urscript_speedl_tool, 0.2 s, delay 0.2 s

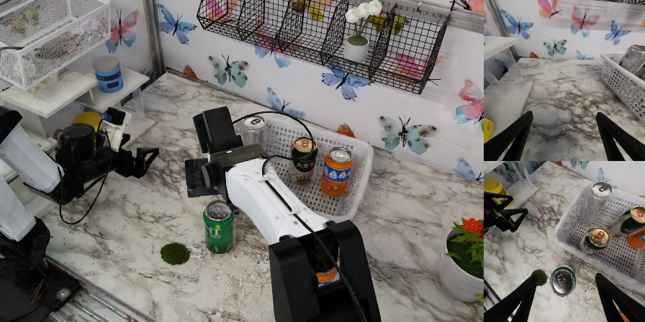R -39 634 625, -10 74 66, 99 2 13, 87. L -242 723 823, 56 26 79, 82 -4 -57, 93. Camera 823, 0 69 73, 100 0 0

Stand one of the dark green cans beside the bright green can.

speedl(in_tool([0.067, 0.061, 0.088, -0.31, -0.06, 0.39]), a=5) # right
rq_move(14) # right
speedl(in_tool([0.000, 0.000, 0.000, 0.00, 0.00, 0.00]), a=5) # left
rq_move(0) # left
